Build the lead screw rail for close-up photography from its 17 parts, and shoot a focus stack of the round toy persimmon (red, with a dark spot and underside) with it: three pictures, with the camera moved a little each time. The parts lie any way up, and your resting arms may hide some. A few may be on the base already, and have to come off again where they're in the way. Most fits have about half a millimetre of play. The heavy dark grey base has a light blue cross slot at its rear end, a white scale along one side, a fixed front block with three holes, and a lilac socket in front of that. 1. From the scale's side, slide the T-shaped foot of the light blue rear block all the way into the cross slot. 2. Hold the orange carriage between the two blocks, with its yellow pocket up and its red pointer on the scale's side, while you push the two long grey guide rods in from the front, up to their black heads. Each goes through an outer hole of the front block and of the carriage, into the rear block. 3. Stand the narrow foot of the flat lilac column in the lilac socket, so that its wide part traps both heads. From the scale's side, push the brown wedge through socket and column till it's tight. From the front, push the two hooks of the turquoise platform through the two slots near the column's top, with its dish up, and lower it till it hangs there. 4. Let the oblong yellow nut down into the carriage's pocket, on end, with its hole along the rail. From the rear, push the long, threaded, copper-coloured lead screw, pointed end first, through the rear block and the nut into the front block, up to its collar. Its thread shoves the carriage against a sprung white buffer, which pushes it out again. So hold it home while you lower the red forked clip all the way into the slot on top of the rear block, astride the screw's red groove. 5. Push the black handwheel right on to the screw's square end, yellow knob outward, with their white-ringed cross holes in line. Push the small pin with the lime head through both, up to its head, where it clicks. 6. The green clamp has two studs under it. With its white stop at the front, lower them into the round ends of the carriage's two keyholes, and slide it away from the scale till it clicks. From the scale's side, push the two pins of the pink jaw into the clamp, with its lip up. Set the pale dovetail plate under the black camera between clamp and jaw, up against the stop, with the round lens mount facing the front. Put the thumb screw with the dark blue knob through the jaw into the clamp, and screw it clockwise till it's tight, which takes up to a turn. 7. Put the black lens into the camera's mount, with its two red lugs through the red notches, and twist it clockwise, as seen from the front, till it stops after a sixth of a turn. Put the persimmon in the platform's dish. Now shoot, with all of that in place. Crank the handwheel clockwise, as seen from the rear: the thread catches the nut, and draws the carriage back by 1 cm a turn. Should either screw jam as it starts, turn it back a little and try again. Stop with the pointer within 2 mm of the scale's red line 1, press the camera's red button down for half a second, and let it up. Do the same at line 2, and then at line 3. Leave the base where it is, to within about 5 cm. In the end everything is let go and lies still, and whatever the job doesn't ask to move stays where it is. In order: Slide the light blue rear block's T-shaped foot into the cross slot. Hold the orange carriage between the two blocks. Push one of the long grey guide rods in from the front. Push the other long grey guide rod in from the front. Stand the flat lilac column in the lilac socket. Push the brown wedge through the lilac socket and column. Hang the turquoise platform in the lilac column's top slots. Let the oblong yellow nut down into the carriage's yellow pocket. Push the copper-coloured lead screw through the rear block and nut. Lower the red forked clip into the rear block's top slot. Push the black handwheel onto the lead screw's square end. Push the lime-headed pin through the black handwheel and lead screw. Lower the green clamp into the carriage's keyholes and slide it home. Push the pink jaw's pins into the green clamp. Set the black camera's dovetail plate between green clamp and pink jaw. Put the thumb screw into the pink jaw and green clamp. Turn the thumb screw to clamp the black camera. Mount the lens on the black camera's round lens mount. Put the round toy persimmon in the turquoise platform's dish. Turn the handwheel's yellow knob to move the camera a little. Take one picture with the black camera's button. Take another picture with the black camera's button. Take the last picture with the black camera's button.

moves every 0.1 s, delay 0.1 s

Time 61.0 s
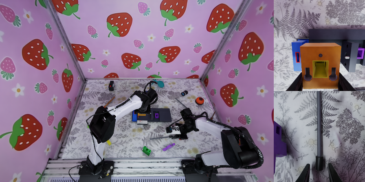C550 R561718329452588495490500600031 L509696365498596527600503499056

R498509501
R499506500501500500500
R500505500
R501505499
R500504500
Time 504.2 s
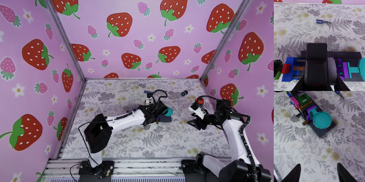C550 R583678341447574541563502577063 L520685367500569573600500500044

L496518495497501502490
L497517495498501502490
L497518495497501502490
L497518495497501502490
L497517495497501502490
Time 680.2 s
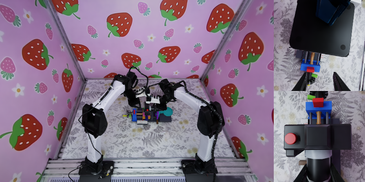C550 R531692369453588493502509600036 L505676366546589495516486402044

R493498495495500505490
R493497495495501506490
R494497496495501506490
R494497496495501506490
R494497496495501505490
R493497496495501506490
R493497496495501506490
R494497496495501506490
R496498497497501503490
R499500499499500501490
R500500500500500500490
R501500501500501500526
R501500501499501500525
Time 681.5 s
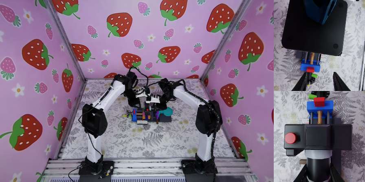C550 R531692369453588494502508600048 L505676366546589495516486402044

R501500501499501500523
R503502495497500499500
R503503492496500500500 L500501498
R503503492496500500500 L500501498
R503503492496500500500 L500501498
R502504492496500500500 L500501498
R502504492496500500500 L500501499
R502503492496500500500 L500501498
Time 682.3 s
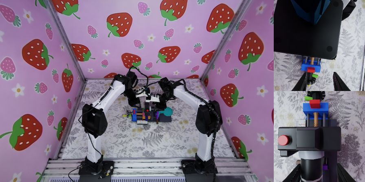C550 R531692371452588496502506600060 L505676366546589496516487402044

R502503493497500500500 L499501499
R501502495
R501501497
hold
hold
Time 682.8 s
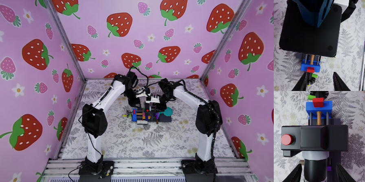C550 R531693369452588493502509600060 L505676366546589495516487402044

hold
R500501499500500500500 L492493502
R501503499499501500500 L485485504500499499500
R506491500 L481478504
R510478503500500501500 L478474504
R518468508501502500518 L472468501502500498500
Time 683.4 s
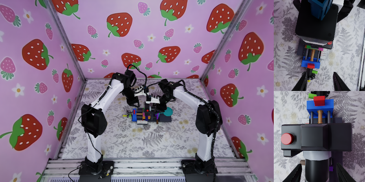C550 R532693368453588491503512599060 L501672367545589496518487402044

R524462513503504499518 L467463498503500497500
R528473516501509498510 L460468495504497495500
R531484516499513496500 L456475492505494494500
R529492516498514495500 L459480489506494493500
R529495520499516494500 L462481488508493493500
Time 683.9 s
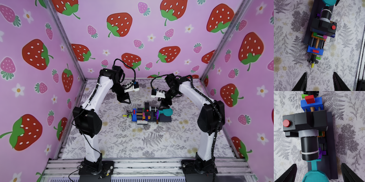C550 R542685373453588495515513598077 L485665367547588500525487404044

R529498523500517493500 L464485488510492492500
R528502524500518493500 L465488489510492492500
R530505525499518493500 L466492487511491492500
R531506526499519493500 L468494487513491492500
R530507526500518493500 L470497485512491493500
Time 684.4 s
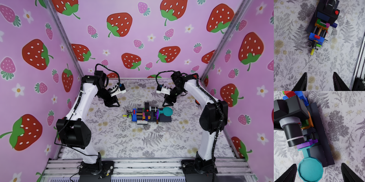C550 R551684379457590502536515592077 L469666360551585511539489408044

R531508525499518493500 L473500484513491494500
R532508525500519493500 L474504483514490494500
R531508525500518493500 L477507482514491494500
R534508525500519493500 L479509483514490495500
R536509526500520493500 L481511484515491496500
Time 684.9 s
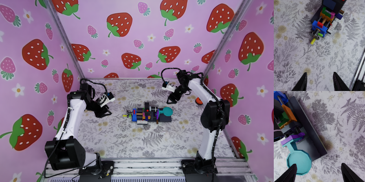C550 R562686385463592507556516581077 L457672350552581527553493416044

R532508524501518494500 L485510487513493496500
R537509525501520493500 L488510490513494497500
R541509526501523493500 L490509492513494498500
R546511527500525493500 L494505496510496499500
R550511527500527492500 L497496501508499499500
